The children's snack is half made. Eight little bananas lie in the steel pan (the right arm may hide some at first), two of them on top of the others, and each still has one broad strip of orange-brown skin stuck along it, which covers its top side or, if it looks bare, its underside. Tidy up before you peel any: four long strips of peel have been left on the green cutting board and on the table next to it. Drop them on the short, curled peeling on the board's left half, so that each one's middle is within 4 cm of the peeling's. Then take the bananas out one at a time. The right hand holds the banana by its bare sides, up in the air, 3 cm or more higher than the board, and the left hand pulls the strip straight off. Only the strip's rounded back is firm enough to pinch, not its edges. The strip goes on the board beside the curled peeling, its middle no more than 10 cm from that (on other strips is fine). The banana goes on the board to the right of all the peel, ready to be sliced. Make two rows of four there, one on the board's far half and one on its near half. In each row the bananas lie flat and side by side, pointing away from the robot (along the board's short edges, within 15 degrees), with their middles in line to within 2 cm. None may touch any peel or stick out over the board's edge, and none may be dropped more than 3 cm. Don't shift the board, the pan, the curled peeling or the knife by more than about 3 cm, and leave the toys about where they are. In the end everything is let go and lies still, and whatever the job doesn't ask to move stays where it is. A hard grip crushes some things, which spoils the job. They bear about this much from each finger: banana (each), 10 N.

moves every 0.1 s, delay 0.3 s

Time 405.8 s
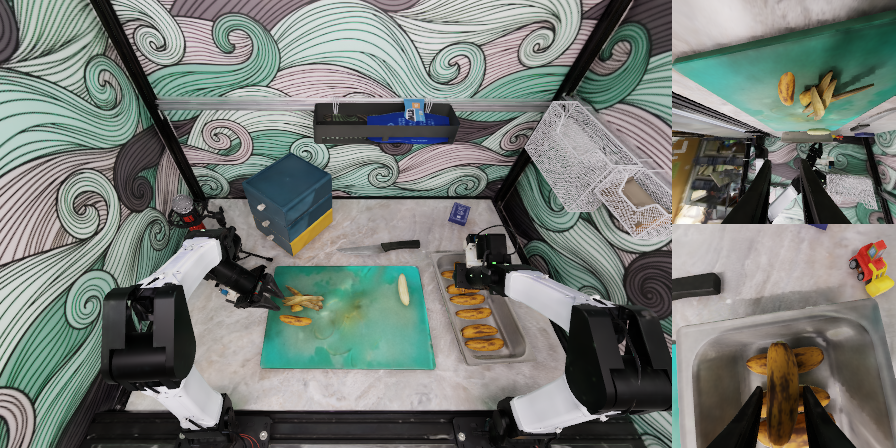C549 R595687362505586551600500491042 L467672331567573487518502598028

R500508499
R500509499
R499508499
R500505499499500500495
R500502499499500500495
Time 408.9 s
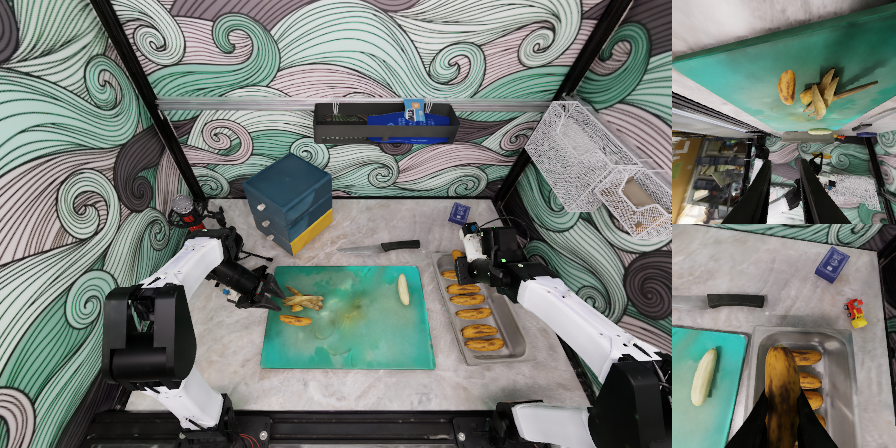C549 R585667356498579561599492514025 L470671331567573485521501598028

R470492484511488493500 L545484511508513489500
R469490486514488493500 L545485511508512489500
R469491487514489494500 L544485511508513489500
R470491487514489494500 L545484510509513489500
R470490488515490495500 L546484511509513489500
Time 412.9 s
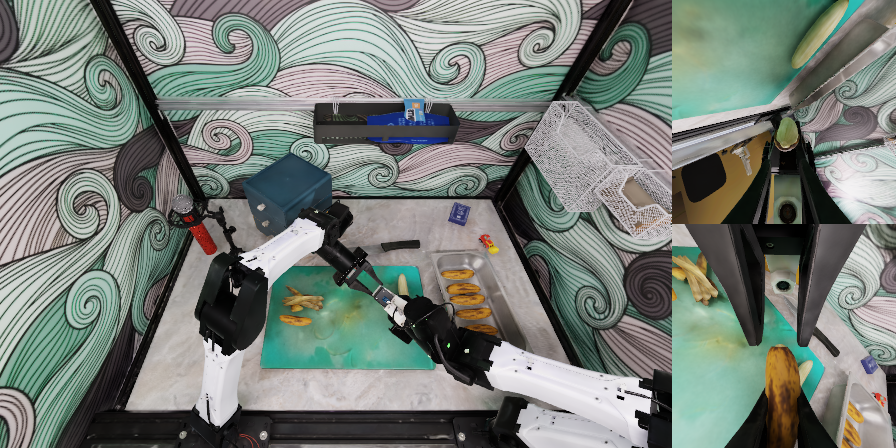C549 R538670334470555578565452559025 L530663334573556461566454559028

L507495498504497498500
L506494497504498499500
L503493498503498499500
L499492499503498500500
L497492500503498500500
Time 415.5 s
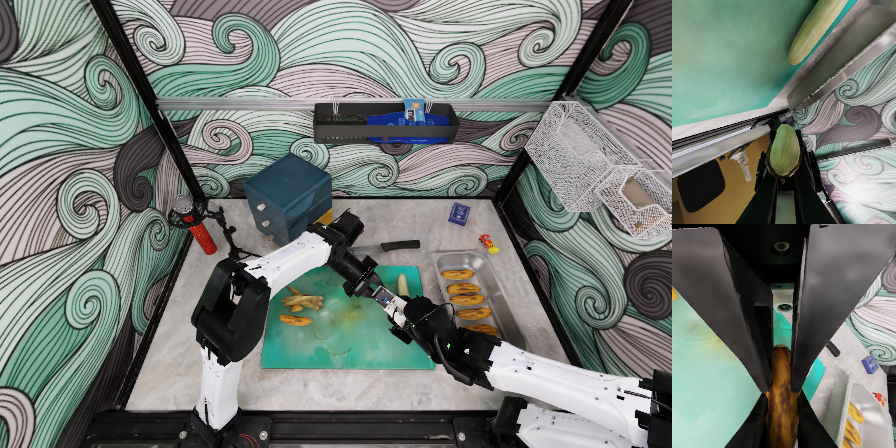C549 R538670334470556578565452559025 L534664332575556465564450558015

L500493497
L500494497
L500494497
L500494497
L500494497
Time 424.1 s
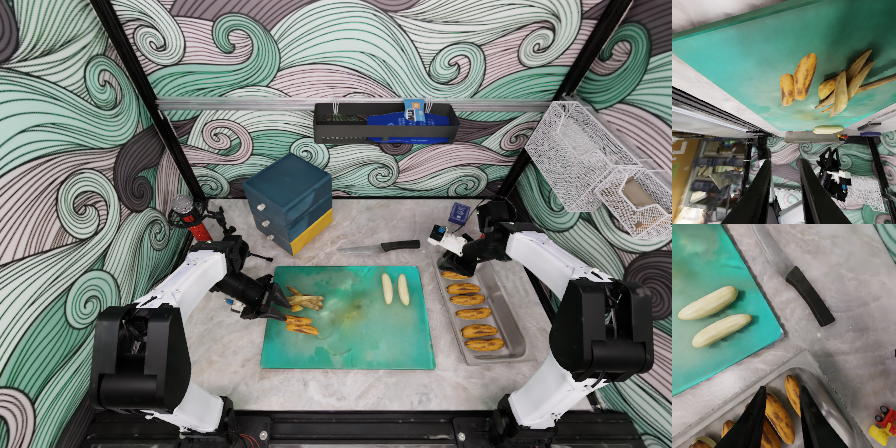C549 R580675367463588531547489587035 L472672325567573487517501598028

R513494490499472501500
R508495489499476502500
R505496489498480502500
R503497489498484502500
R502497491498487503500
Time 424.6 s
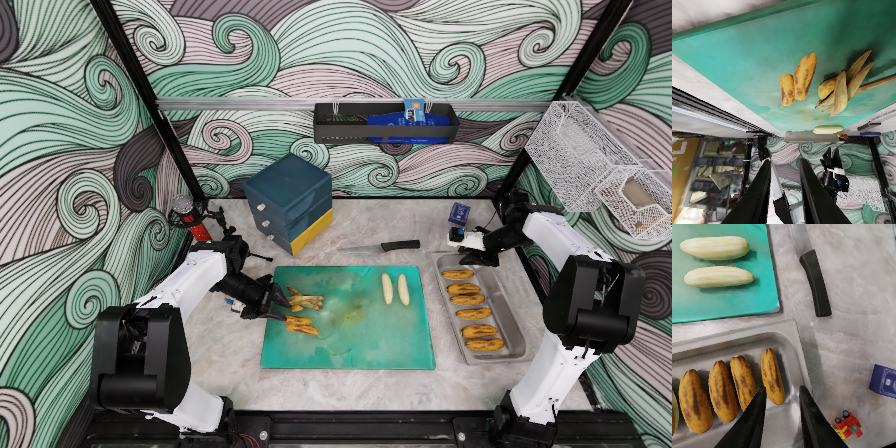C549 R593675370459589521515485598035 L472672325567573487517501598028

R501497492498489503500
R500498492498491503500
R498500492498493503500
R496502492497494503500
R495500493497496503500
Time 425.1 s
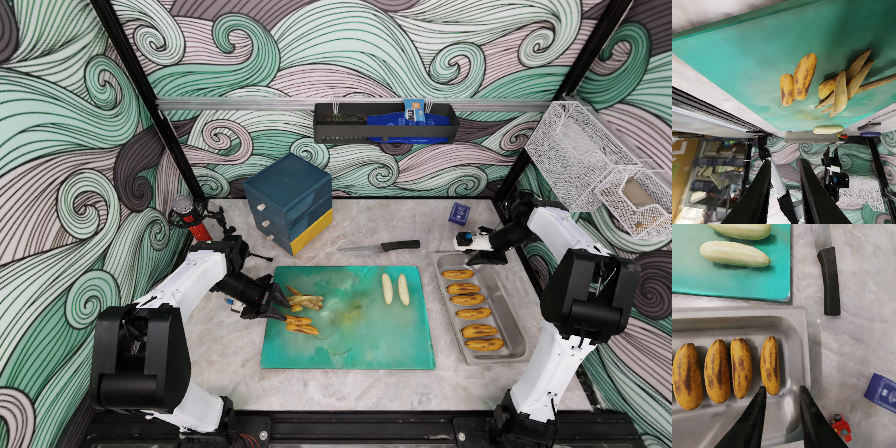C549 R597677370457589515500484599035 L472672325567573487517501598028

R495499493497497503500
R495496493497498503500
R495495493497498503500
R495495493497498503500
R495495493497498503500
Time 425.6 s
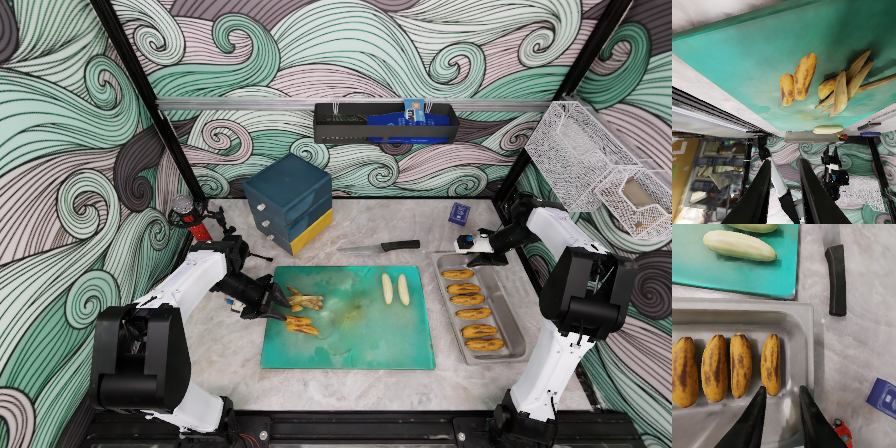C549 R597678370457589513496484599035 L472672325567573487517501598028

R495496494498499503500
R496497496498499503500
R497498497
R498499499
hold
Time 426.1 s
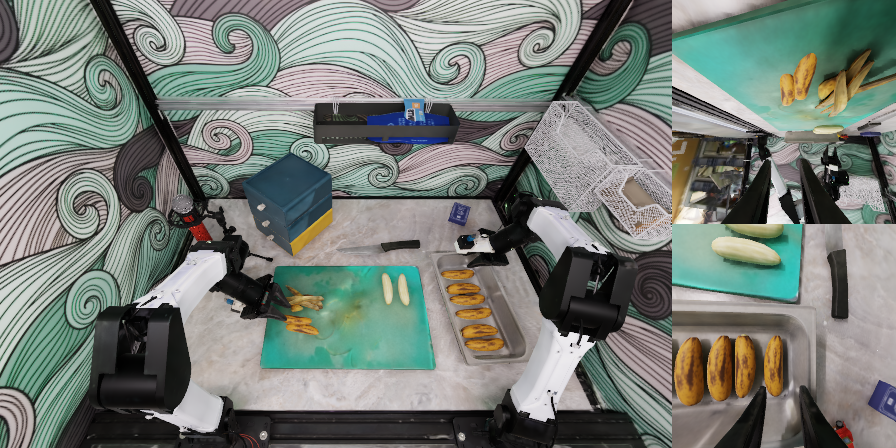C549 R597678368455589510495486599035 L472672325567573487517501598028

hold
hold
hold
R500512500500500500507
R499522499500500500507
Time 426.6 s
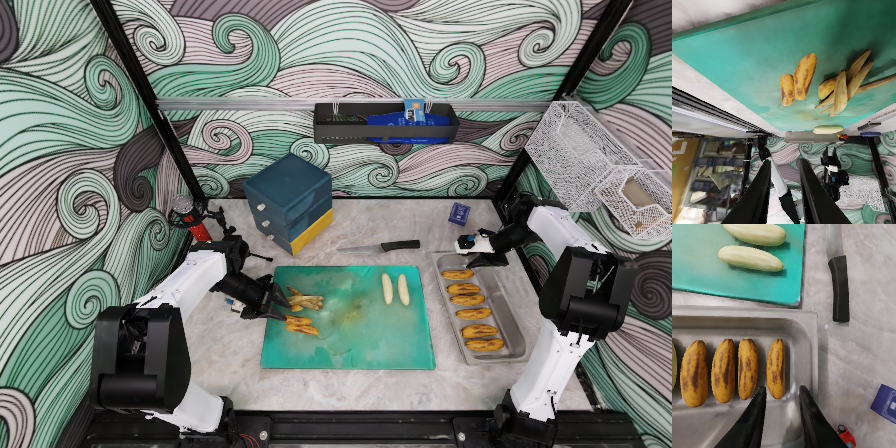C549 R596677368454588509494487599035 L472672325567573487517501598028

R498536498500500500505
R497545497
R499539501
R500530505
R500520507504500499500
R500517505503500500500
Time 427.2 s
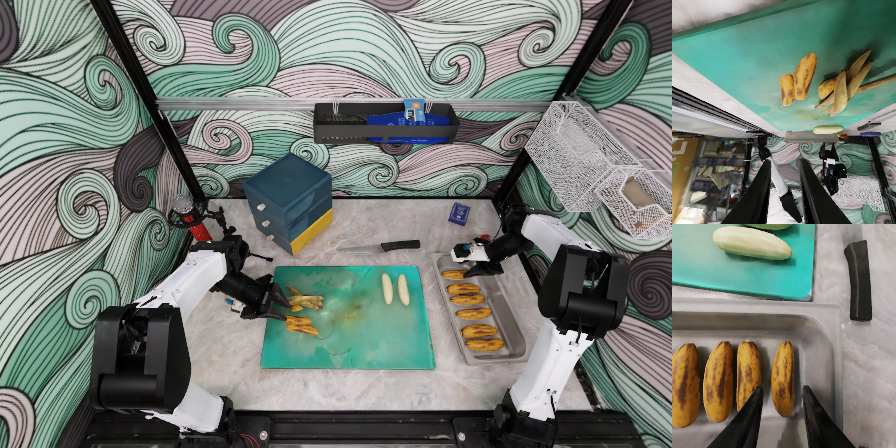C549 R595687366453588507495489599041 L472672325567573487517501598028

R499516502
R499515501
R499511499
R499507499
R499506499
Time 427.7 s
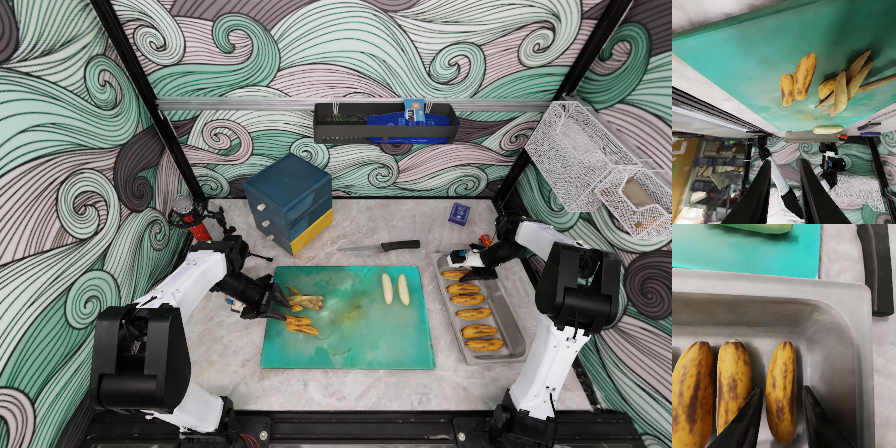C549 R595694367453588509495487599041 L472672325567573487517501598028

R500506500
R500506500
R500506500
R500505500501500499495
R500504501501500499495
R501502501500500499495
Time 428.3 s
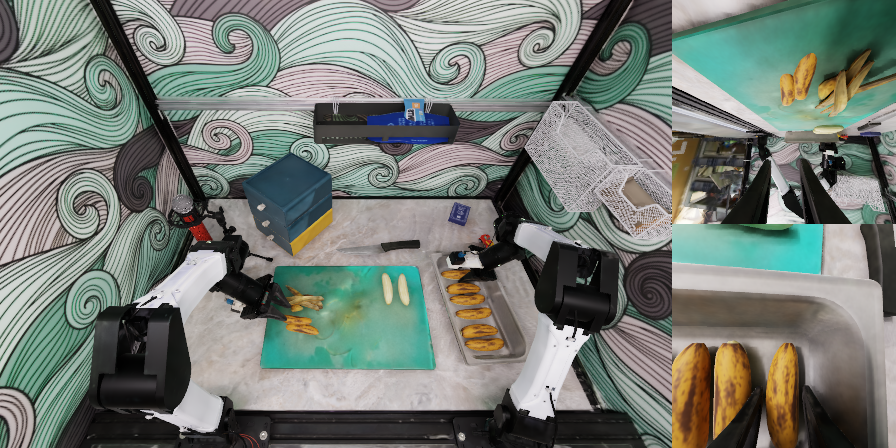C549 R595695367452587508495487599041 L472672325567573487517501598028

R500500499500500499495
R500500498499500499495
R500499498499500499495
R501499498499500499495
R501499498499501499495
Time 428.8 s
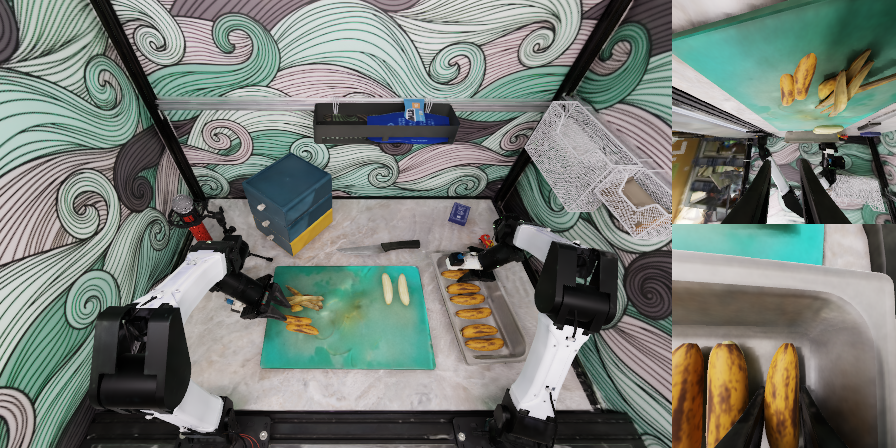C549 R595696367453587510495486599032 L472672325567573487517501598028

R501499498499501499495
R501499499499500500495
hold
hold
hold
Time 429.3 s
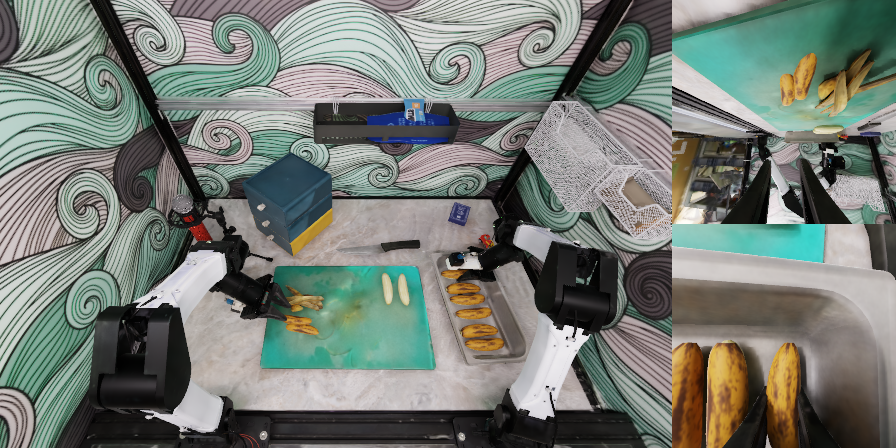C549 R595696367453588510495486599026 L472672325567573487517501598028

hold
R500495499499500500495
R500491499500500500509
R500477499
R500463500
R498449500504502500500
R496439499507503500500
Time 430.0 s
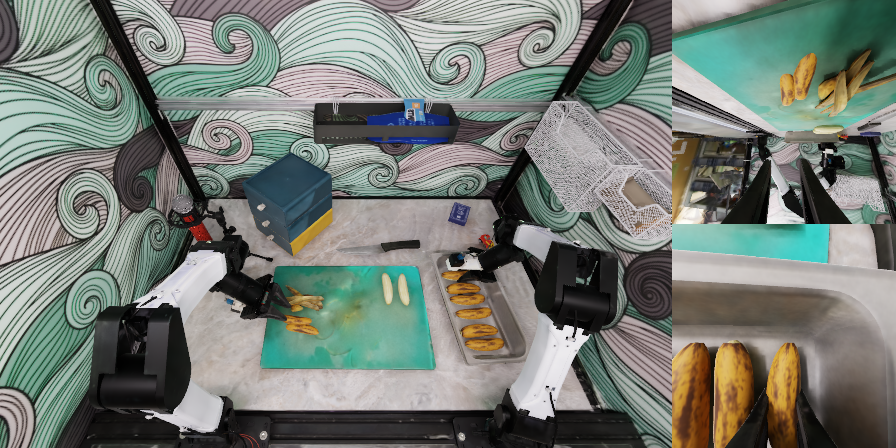C549 R595696366453588507494489599025 L472672325567573487517501598029

R495435497508505501500
R496450499507504501500
R488457497509508502500 L507498502501502498500
R480460493511511503500 L514495504503505497500
R477459491512513504500 L517493506503506496500
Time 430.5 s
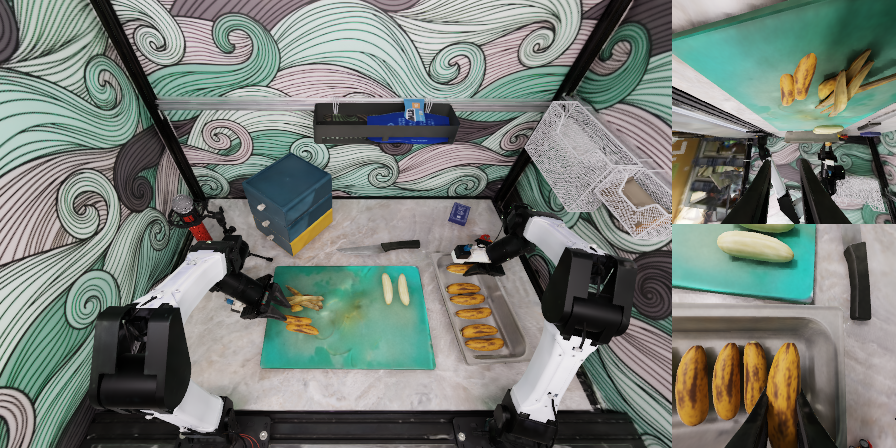C549 R595680364455588511497486599025 L472672325567573487517501598029

R469460493516514504500 L527490509505509494500
R464466495518515505500 L535487511507511492500
R463475493517515505500 L538486512507513491500
R463480495518516505500 L539485512508513490500
R464484498520517505500 L538485513507512490500
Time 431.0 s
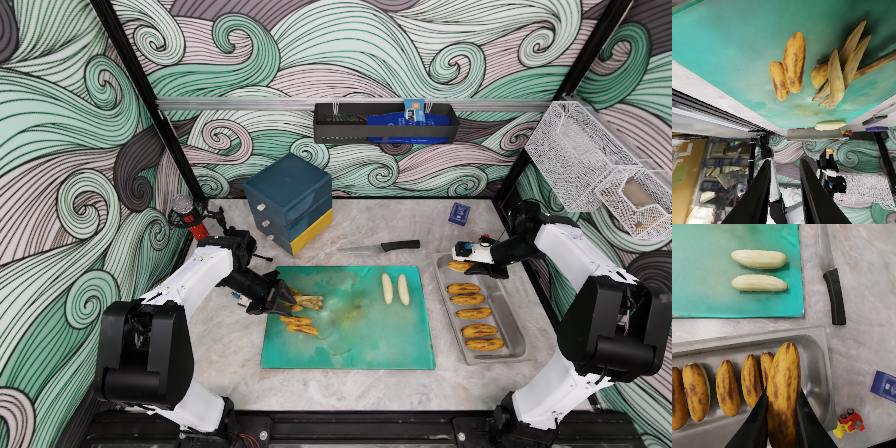C549 R587670355457587524511479597025 L479669327567572485526496597029

R465487497520517504500 L538485511507513490500
R475485505518514504500 L529488509506509491500
R476483507519515504500 L529488508506510491500
R473484506520516504500 L531488508506510491500
R467487497520517504500 L537485511507513491500
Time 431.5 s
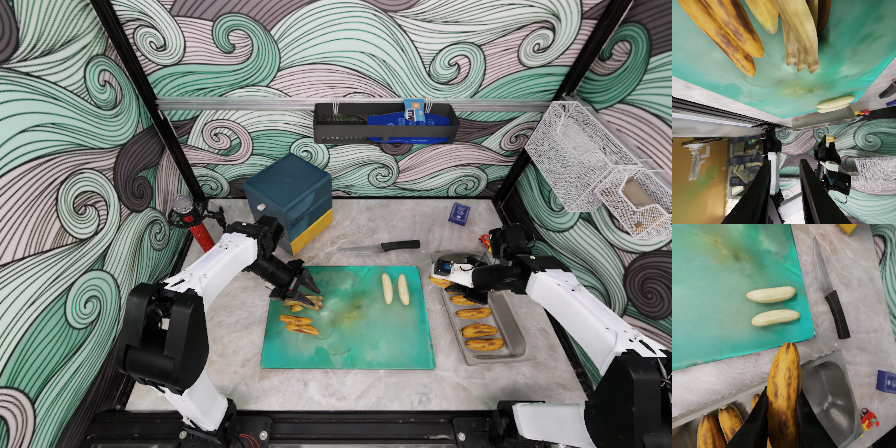C549 R572670343460583538525470592025 L493664332571568480541484590029

R473483502518514505500 L530488507505511492500
R475480507520517506500 L529489505505511492500
R473480506521519506500 L530490503504511492500
R466482499522519507500 L536489505505513491500
R474479503519516508500 L529491503504511492500
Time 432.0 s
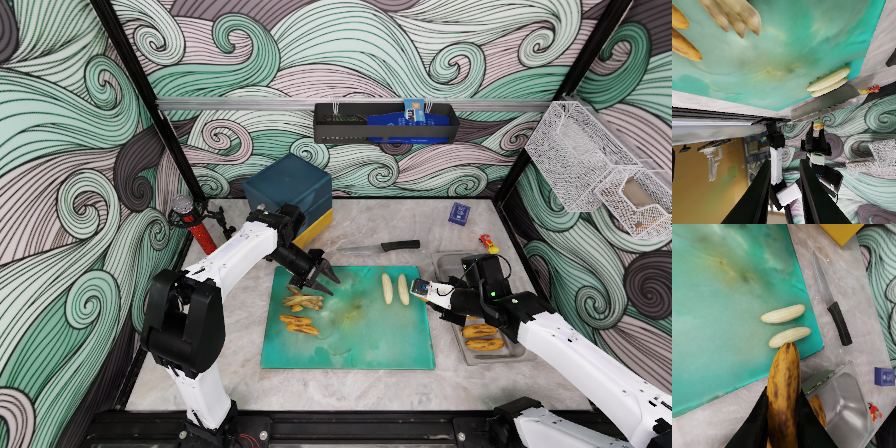C549 R562671337467579552536460584025 L503660337573565476551473582029

R478477512520519509500 L527495500504510492500
R478477516520520510500 L524498497503510493500
R473480513519518510500 L525498497503510493500
R475482512517515510500 L525498497503510493500
R481480514516515511500 L520499497503508493500
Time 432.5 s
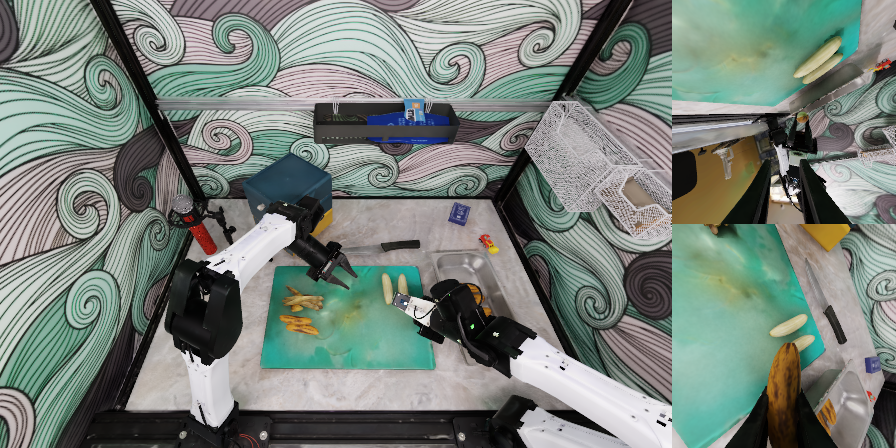C549 R551673331474573563544450575025 L513657339573562471558465573029

R483479515516513511500 L517499497502507494500
R484479515514511511500 L514499497502506494500
R484479514513509511500 L514499498502505495500
R484478514513508511500 L513500498501505495500
R481477513513507512500 L513500499502505495500
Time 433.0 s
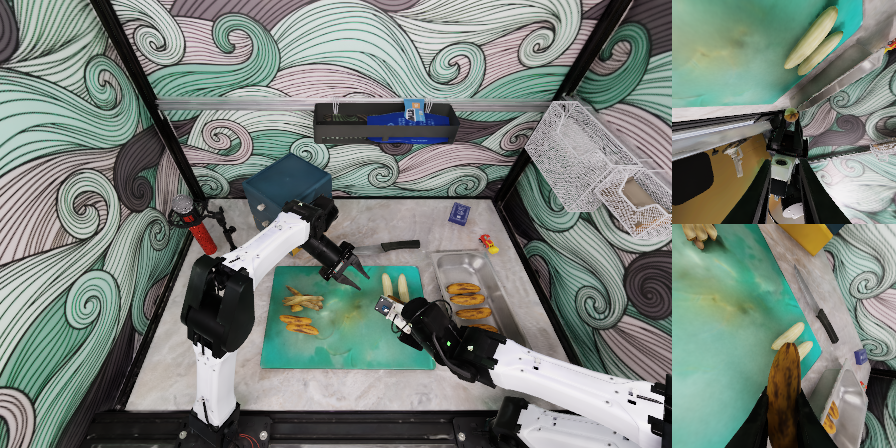C549 R544674330483566573552443564025 L521657338573560467564459565029

R480477513513507512500 L513500499502505495500
R482476513512506512500 L511500498501504495500
R484474513511505512500 L509499498500503496500
R486472513510504512500 L507499498500502496500
R486473512510503512500 L506499499500502496500
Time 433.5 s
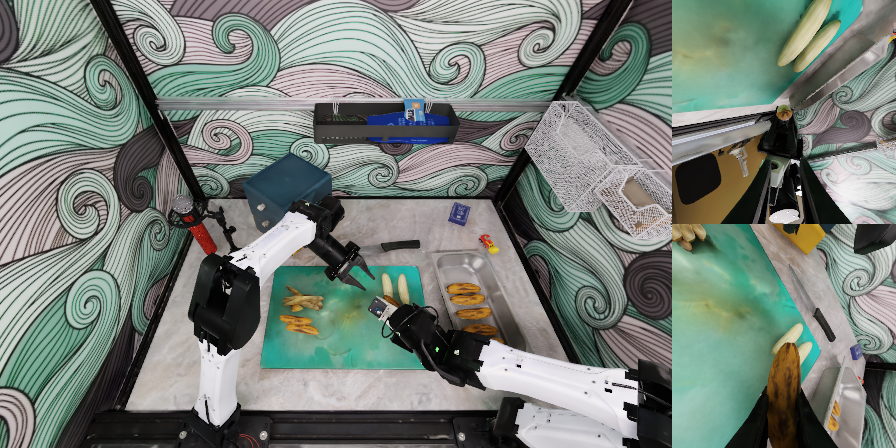C549 R542676330488563576554440559025 L523658338573559465565456561029

R485474512509502511500 L506499499500501497500
R485474511509502511500 L506499499500501497500
R486477510508501510500 L505500499
R489482508507501509500 L504501499
R493488505504500506500 L502501500
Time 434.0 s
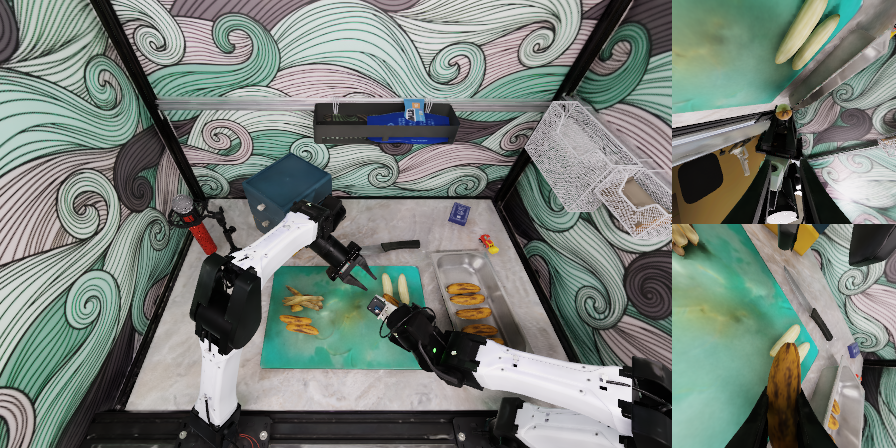C549 R541674331488560579558439555025 L524657338573558464565454560029

R496492503503500504500 L500502500
R498495501 L499502500
R499497500 L499502499
L499502499
hold
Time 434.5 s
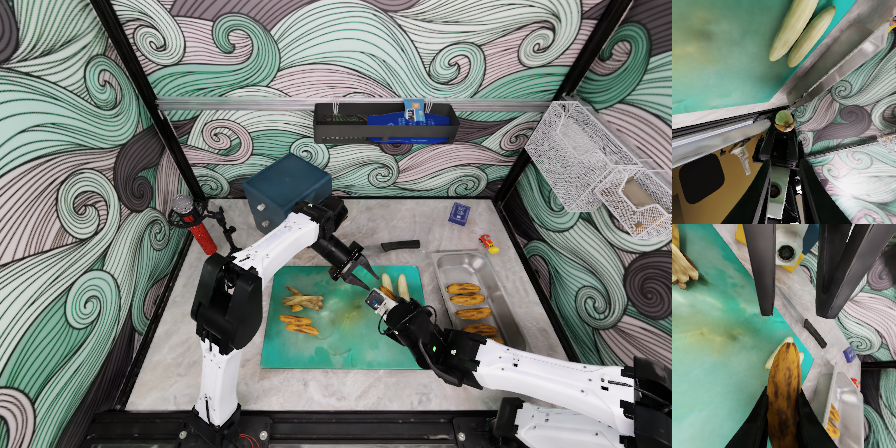C549 R538670333485555582562440551025 L525657338574556464565453560029

hold
R501502499
R501502499
R501502499
R501502499
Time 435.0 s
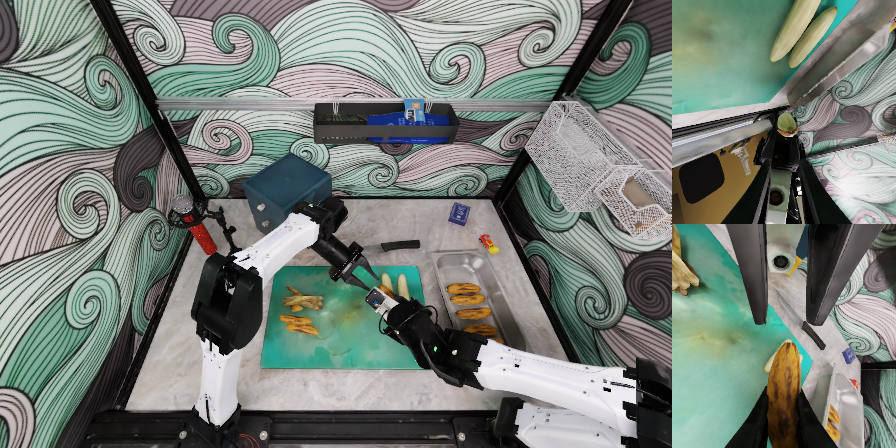C549 R538669334484554583563441551025 L525658338574556464565453560029

R501502499
R501502499
R501502500 L505502498499500500500
R501502500 L511505495
R501502499 L517509492497500500500
R501502499 L520510491
R501502500 L519509493
R501502500 L513507498499499499500
R501502499 L511505499
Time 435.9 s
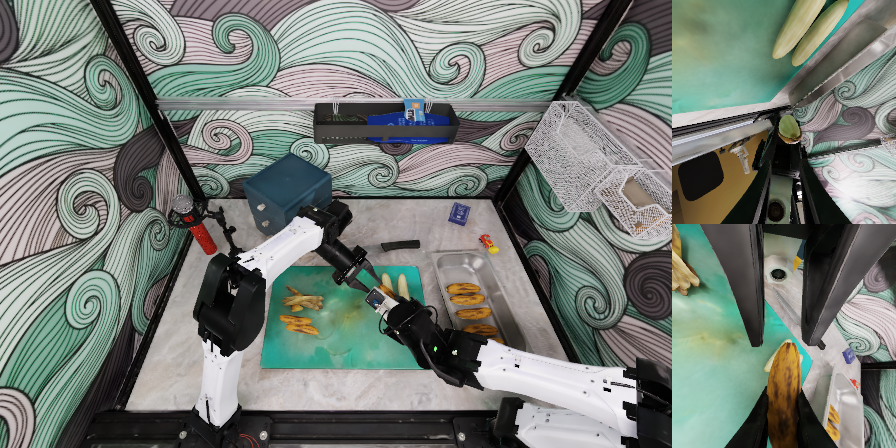C549 R538669334484554583563441551025 L528660335573556462566455561029

R501502499 L510504501
R501502499 L509504499
R501502500 L507503499
R501502499 L504502501
R501502499 L502501502
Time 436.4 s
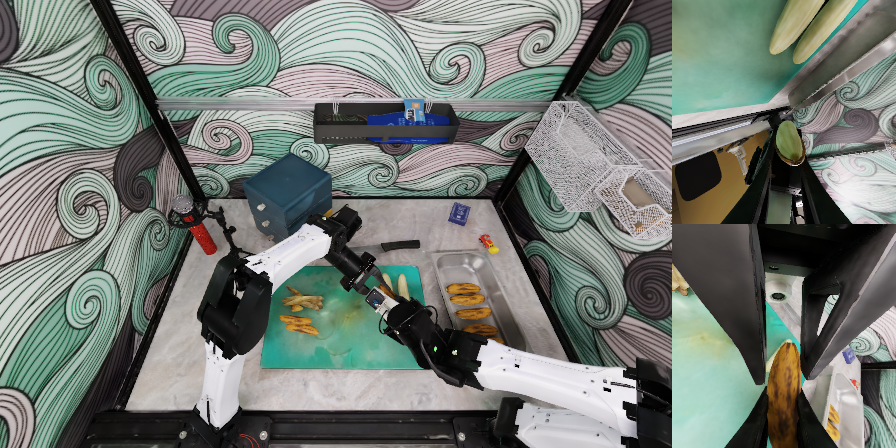C549 R538669334484554583563441551025 L533663333574556462565456562029

R501502500 L501500502
L501500501
hold
L501501501499500500495
L501501501499500500495
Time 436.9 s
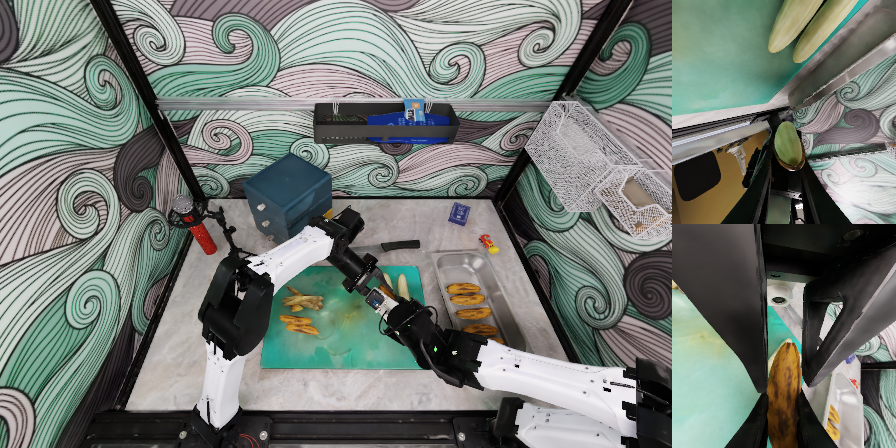C549 R538669333484554583562441551025 L534663333574556462565456562029

L501500501500500500495
L501498501500500499495
L501496501501500499495
L501496501501500499495
L500497500501500499495
L500497501501500500495
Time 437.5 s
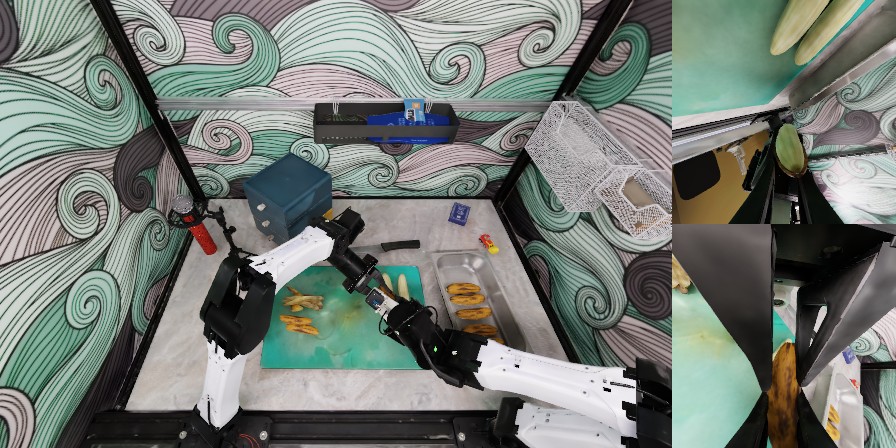C549 R538669333484554583562441551025 L534664333574555461565457562020

L500497500
L500497500
L500498500
L500498500
L500497499500500500495
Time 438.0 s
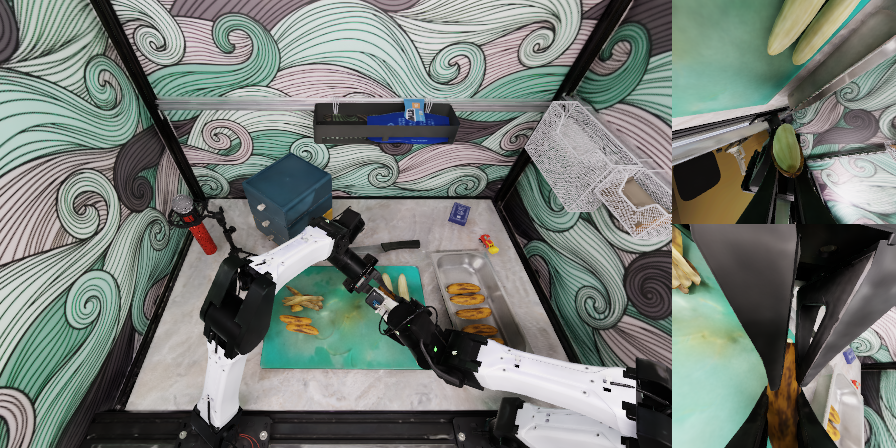C549 R538669333484554582562441551025 L534664333574555461565456562015

L500496499500500500495
L499494497500500500495
L499492496501500500509
L499491496
L499490495
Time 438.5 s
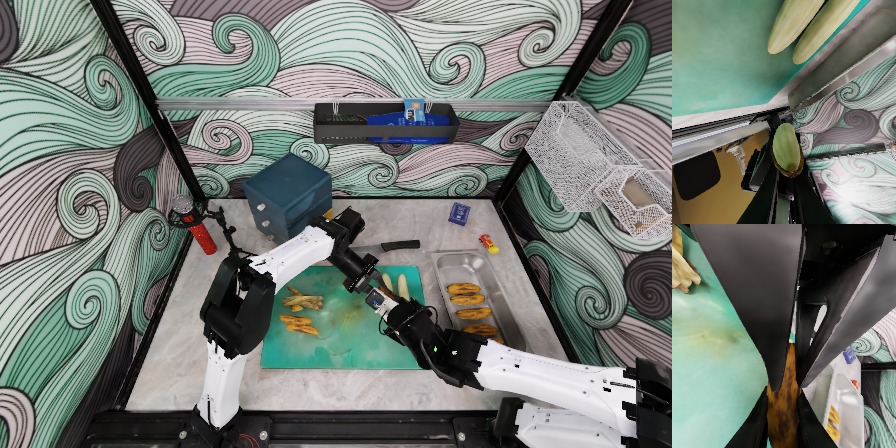C549 R538669333484554582562441551025 L534663333574555461565456562014

L499490495
L499490495
L499490495
L499490495
L499491496
L499496499
hold
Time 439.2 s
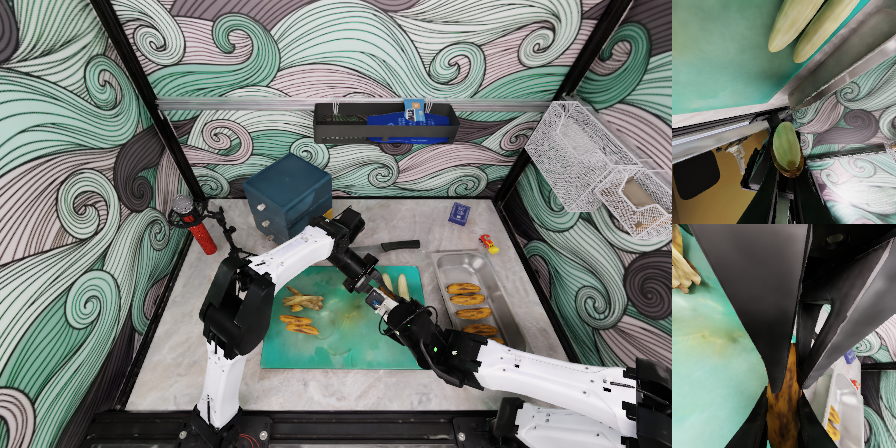C549 R538669333484554582562441551025 L534662332574555461565457562014

L500501502
L500501502
L500502501
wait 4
R503502497 L497500502
R506503494 L494498504
R513506489 L490495506
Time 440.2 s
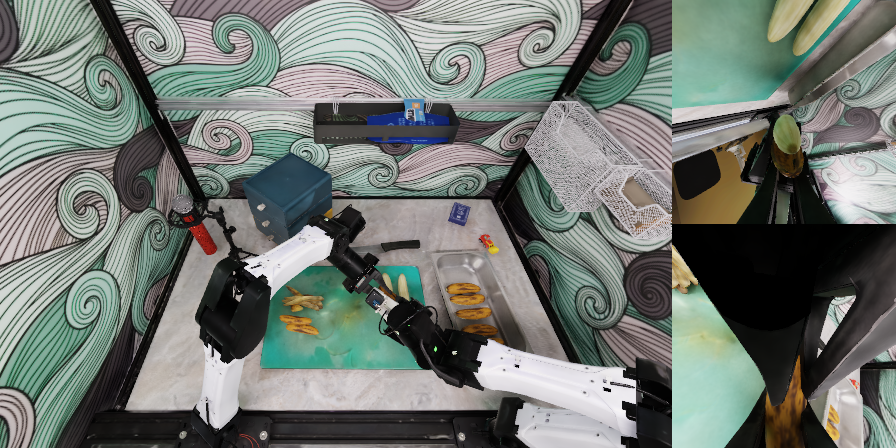C549 R538669333484554583562440551025 L534661331574556461565456562014

R519507486 L486491509
R521506484 L482488513
R520505483 L481488514
R517506486499501501500 L477492511498499500500
R514508489498503501500 L474498509496498502500
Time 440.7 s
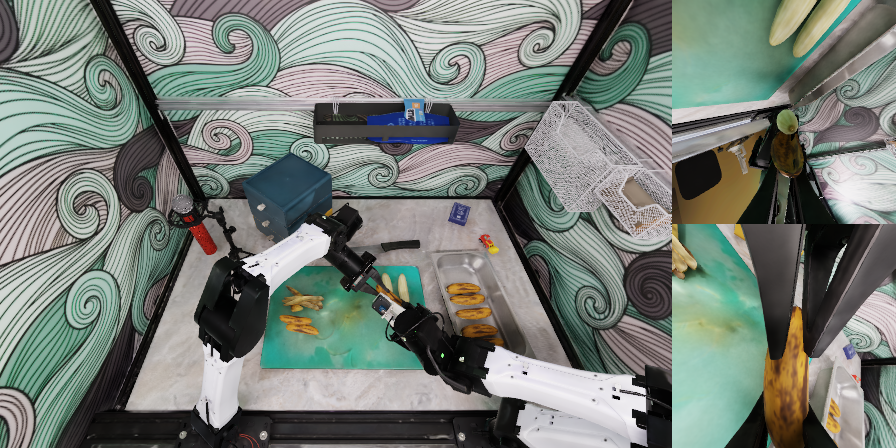C549 R543672331485555582562440551025 L532659333574556462565456561015

R506506499496507502500 L465508501492495505500
R499506507494510504500 L459511497491491507500
R495504512494511504500 L459512493490490507500
R490498517495513506500 L458510492491489508500
R488494519495514508500 L458510494492488509500
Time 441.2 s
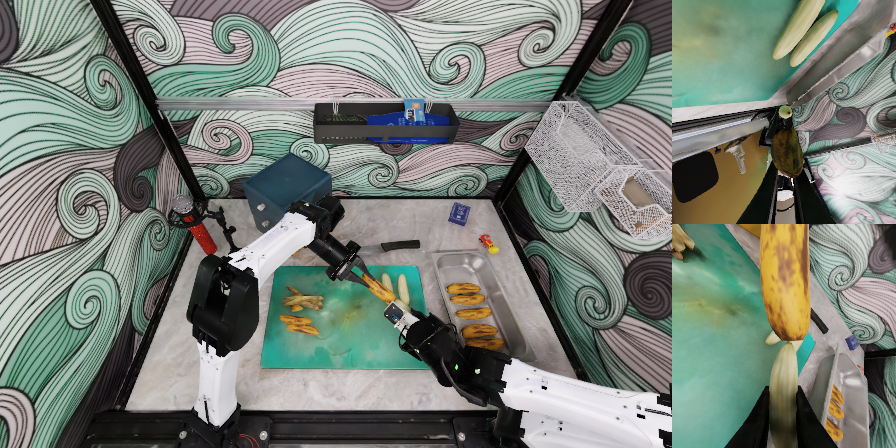C549 R548676326488558580565443551025 L521658337575556465562458566015

R488495520495515508500 L455515494491487510500
R489497520494516508500 L453517495491486511500
R489499519493516507500 L452518495491486511500
R490501519493516507500 L453518495491486512500
R490501519492515507500 L453518494490486512500
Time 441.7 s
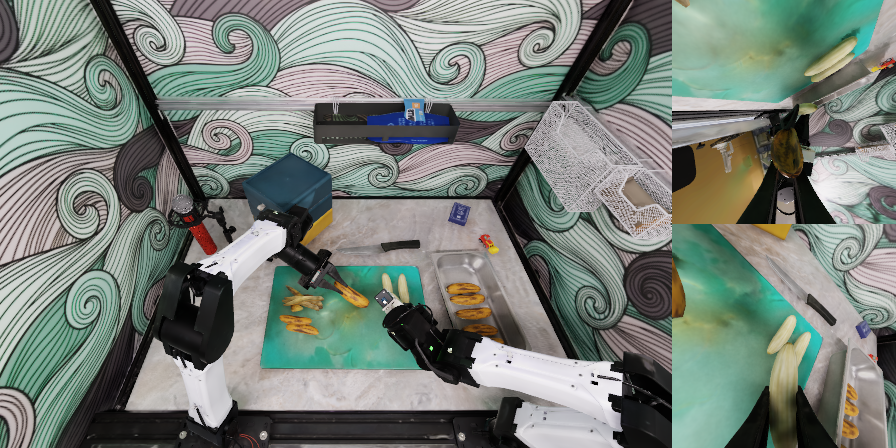C549 R543677333497564577576452544025 L504661335576558472553469579015

R491502518492515506500 L453518493490486512500
R491502517492515506500 L453518491489486512500
R490503517491516506500 L456524489488486512500
R490504517491516506500 L459530489487485512500
R492504515491515505500 L466532489487487511500
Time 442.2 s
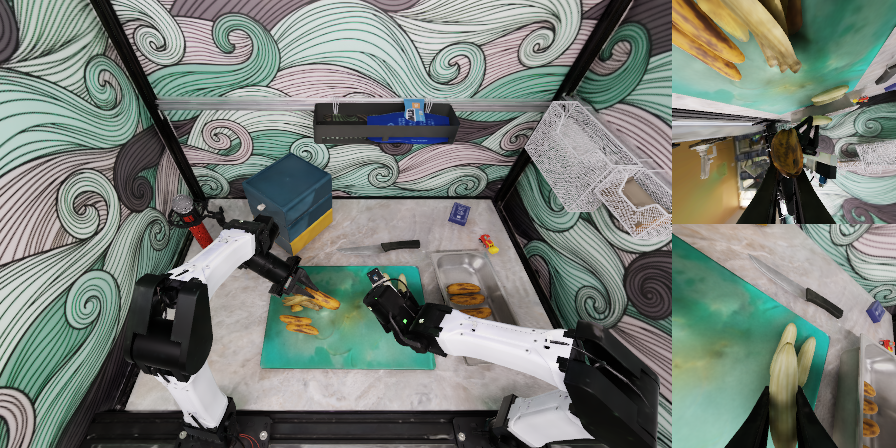C549 R538678340504571571586461534025 L488666335575563481540479589015

R492505515490516505500 L473538493488488511500
R492506516489517505500 L479542496490488510500
R494505514491515504500 L485537497492490509500
R496511512490516504500 L488532499493493507500
R497516510488517504500 L491526501495495505500
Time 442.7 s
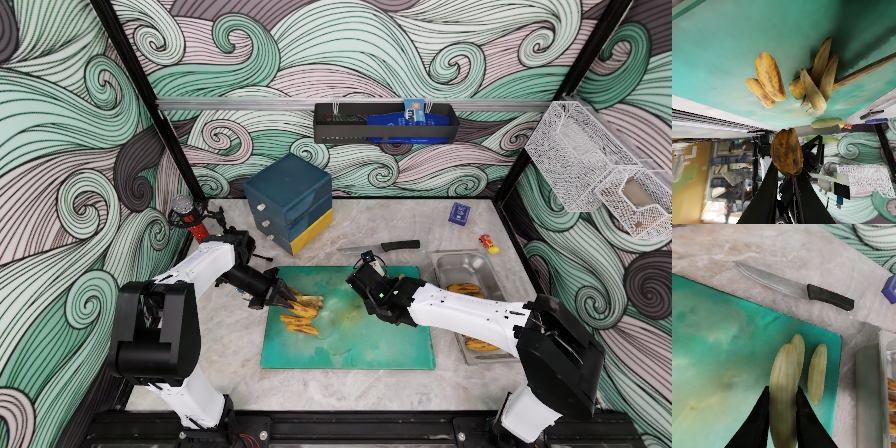C549 R532680349511579561594473519025 L475677332571570487524494597015

R497526508488516503500 L493521500495497504500
R500533505490514503500 L494518496494498503500
R504531498492509501500 L494513496493499503500
R504525497495506500500 L495511495493499503500
R503513498498503499500 L495511494493499503500
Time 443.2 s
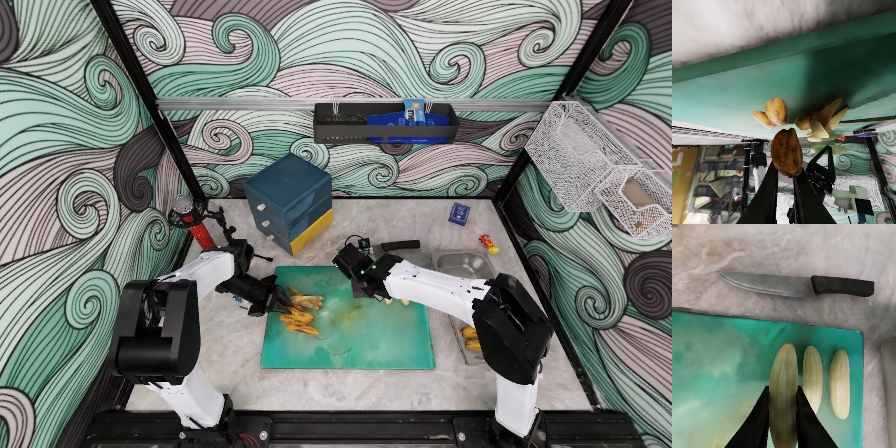C549 R528687355516586549598481502025 L473684333569572491519495598015

R503507499 L495510494493499503500
R503505499 L495509494494499503500
R504506499 L496505495495499502500
R504506499 L498502496497499501500
R504505499 L500500497
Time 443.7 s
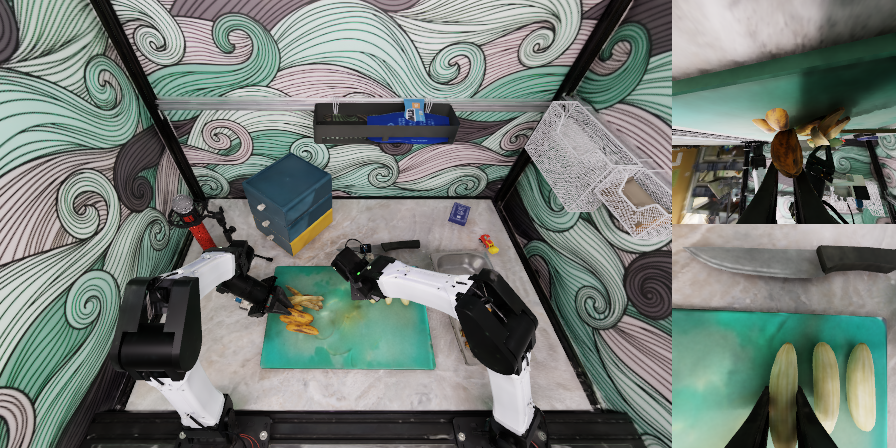C549 R528692355517587546598482499025 L472686332568573489518497598015

R504504499499500498514 L500500498498500500514
R503501499500500499509 L500500498499500500514
R503500499 L500500499499500500509
R502500500
R501498501
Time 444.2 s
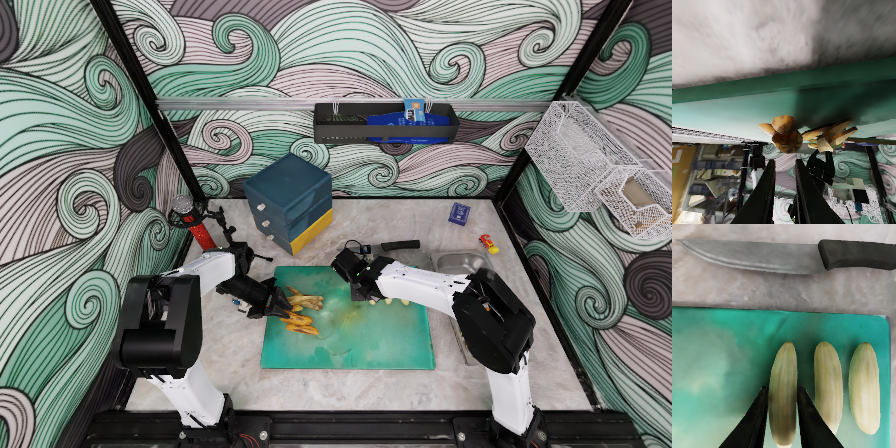C549 R528693355517588545598481499036 L471687331567573487517501598028

R501498501
R501498501
R499490501 L500490501
R498482501500499500500 L499480501
R496471501500494500500 L494466502
R494461502500489502500 L491455502
R495456502499481503500 L489456500503501500500
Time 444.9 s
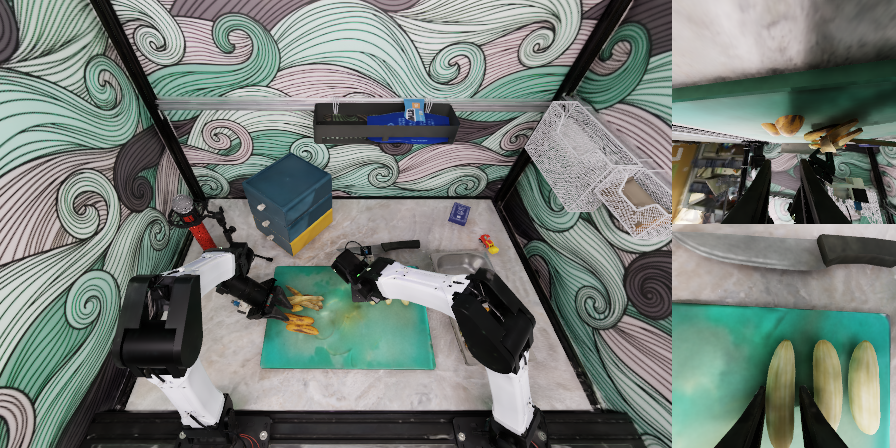C549 R529694354519588544598480499034 L471686331567573486517503598028

R495454501498476505500 L491462496503502500500
R504458501498472505500 L495476494
R512467498497470504500 L498486494
R523476496496468504500 L499491496
R526480497496467505500 L500492499503501500500
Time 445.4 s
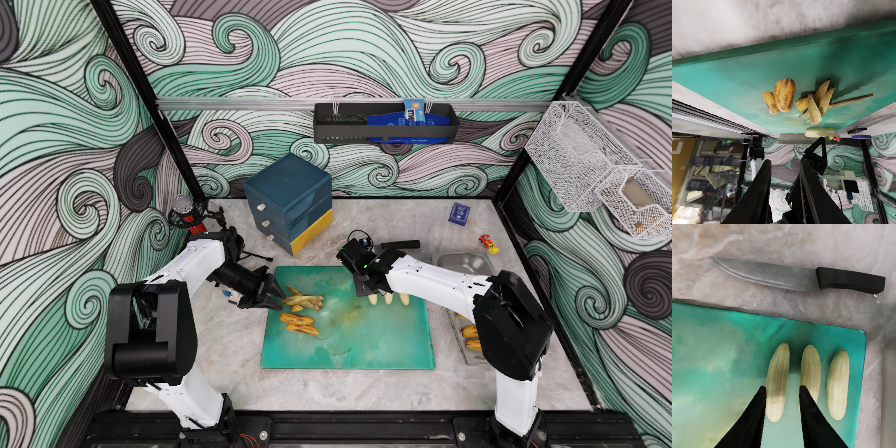C549 R530682356510588546597481516034 L468673332567573487516503599028

R527483498497466506500 L500492501504501500500
R526485499498464507500 L500492501504501500500
R525488499499463507500 L500493502504501500500
R524490498499463507500 L500494502503501500500
R524490498500462508500 L500497502
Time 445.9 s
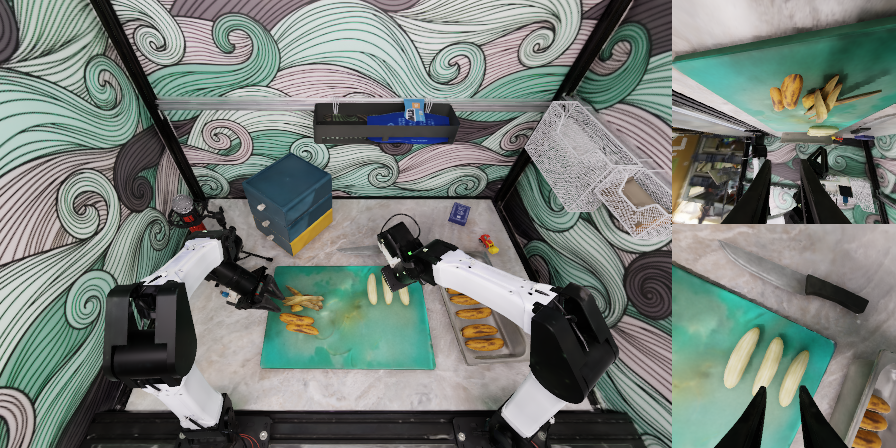C549 R546677356497591541589485542034 L468673331567573486517504599028

R523490496500462508500
R525490494499461508500
R525490491499461508500
R524489492499461508500
R524489494499461509500
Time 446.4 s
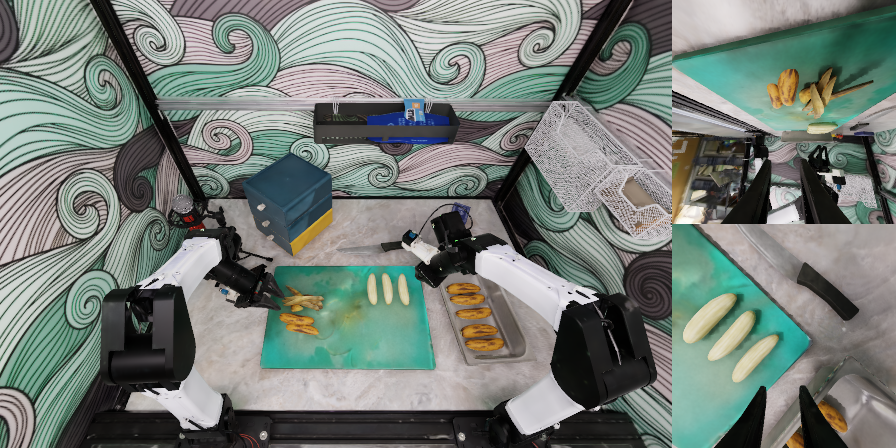C549 R564677358481592533571490570034 L468671331567573487517501598028

R524493494498461509500
R525495491497462509500
R522494489497464509500
R517492489497467509500
R512492488497471509500
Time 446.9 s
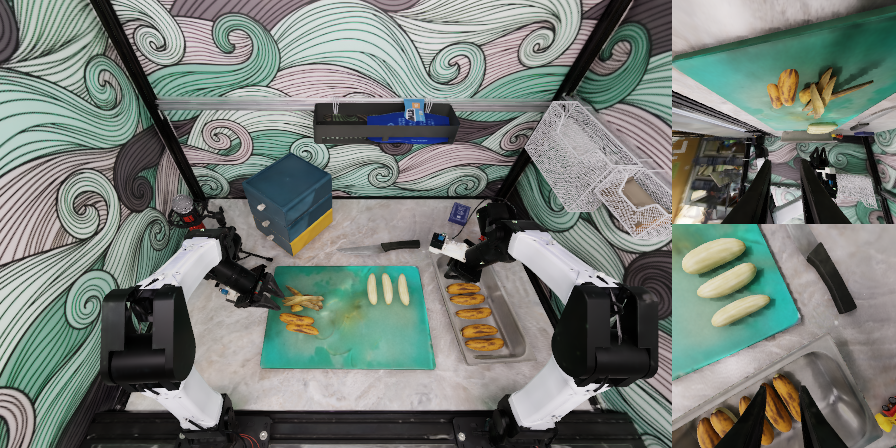C549 R584676359467592519538495592034 L468671331567573487517501598028

R506494487497476509500
R502496487496480509500
R500496489496484509500
R498496491497487509500
R497495492497490509500
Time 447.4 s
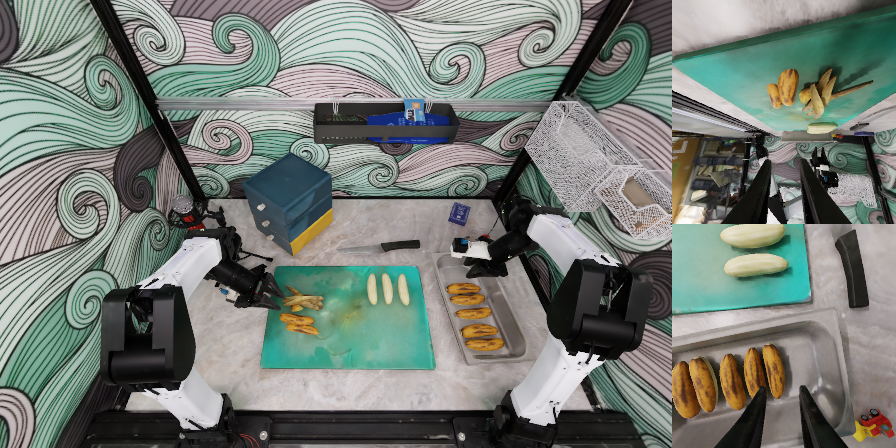C549 R594676359462592507512497599034 L468671331567573487517501598028

R494494493498493508500
R492496494498494508500
R491499495498496508500
R492501495497496508500
R491501496497498508500
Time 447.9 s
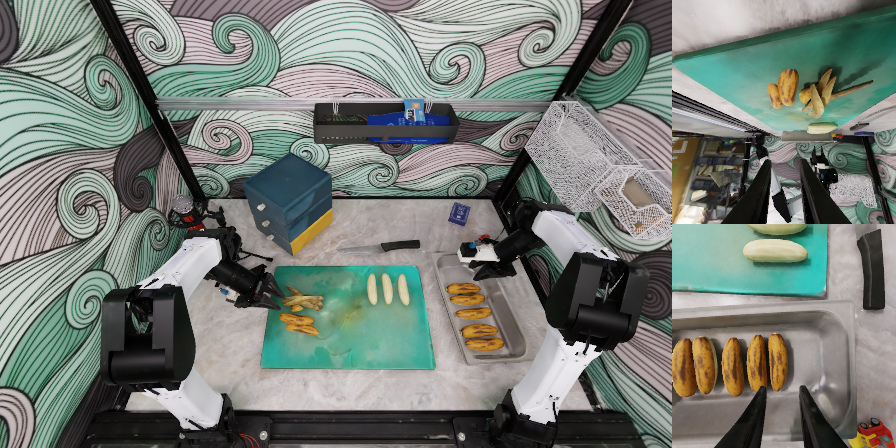C549 R598677358460592501499499600034 L468671331567573487517501598028

R491498496497498507500
R490495496498499507500
R489494497498499507500
R489494496498499507500
R489494496498500507500
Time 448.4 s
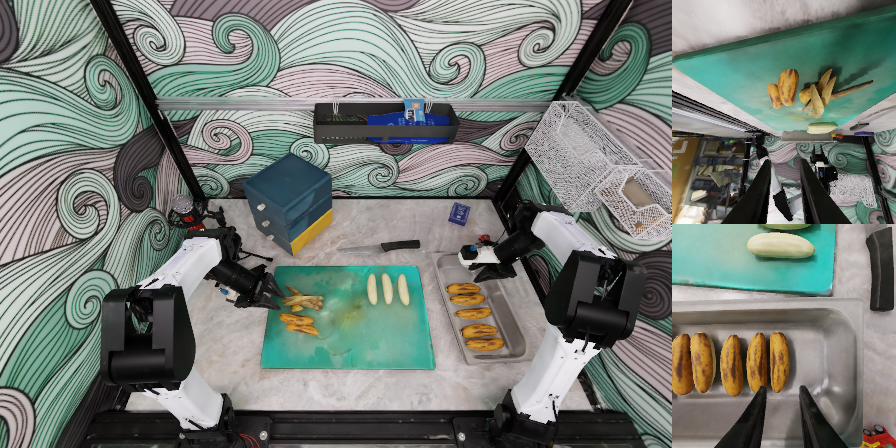C549 R599679357459591499496499600034 L468671331567573487517501598028

R491495497498500506500
R493496498499500505500
R495498499499500503500
R497499499
hold
